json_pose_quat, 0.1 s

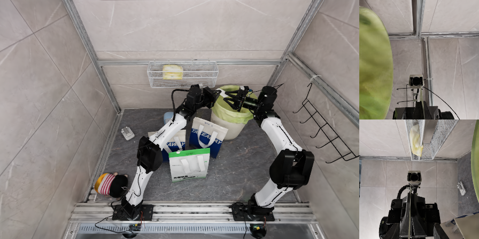R 468 -180 384, 48 88 -2, 1 -3 -100, 39. L 496 -143 391, 57 -82 4, -2 3 100, 0. Camera -122 62 887, 65 1 -76, 0 -100 -1
{"right": {"position": [0.468, -0.180, 0.384], "rotation": [0.674, -0.695, 0.168, -0.184], "gripper": 0.039}, "left": {"position": [0.496, -0.143, 0.391], "rotation": [0.688, 0.662, 0.208, 0.213], "gripper": 0.000}}

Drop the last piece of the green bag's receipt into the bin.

{"right": {"position": [0.477, -0.180, 0.387], "rotation": [0.673, -0.693, 0.167, -0.197], "gripper": 0.000}}
